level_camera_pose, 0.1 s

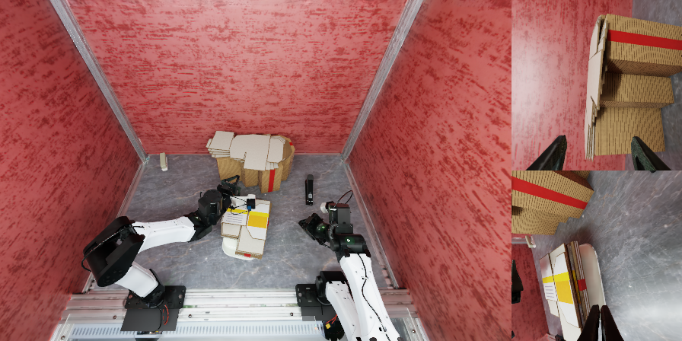R 184 738 368, -45 68 58, 65 70 -31, 0. L -64 682 511, 43 14 89, 5 98 -18, 56. Camera 891, 1 76 65, 100 -1 0
R546685342455568558565570469000 L484671378543514589505598482056

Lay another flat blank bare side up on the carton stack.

R546684342455567558565570470000 L484670389536498593498600503061
